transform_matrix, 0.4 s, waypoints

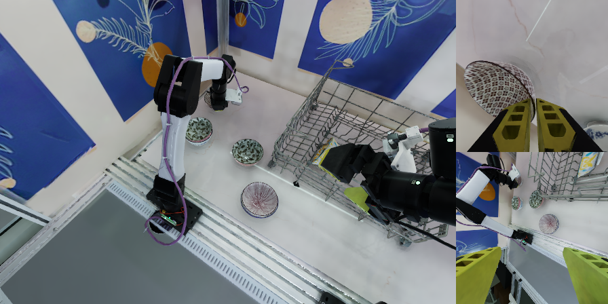R 141 -66 354, 26 66 -71, 13 -75 -65, 89. L 439 421 60, 20 21 -96, -75 -60 -29, 5. Camera -129 6 708, 49 31 -82, 54 -84 0
right matrix: 0.956 0.131 0.261 0.141 -0.077 -0.748 0.659 -0.066 0.282 -0.650 -0.706 0.354; gripper: 0.089
left matrix: 0.631 -0.749 0.201 0.439 -0.774 -0.597 0.210 0.421 -0.038 -0.288 -0.957 0.060; gripper: 0.005

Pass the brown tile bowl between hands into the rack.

right matrix: 0.955 0.130 0.265 0.142 -0.078 -0.755 0.652 -0.068 0.285 -0.643 -0.711 0.353; gripper: 0.090
left matrix: 0.578 -0.778 0.247 0.438 -0.816 -0.556 0.160 0.406 0.012 -0.294 -0.956 0.114; gripper: 0.000
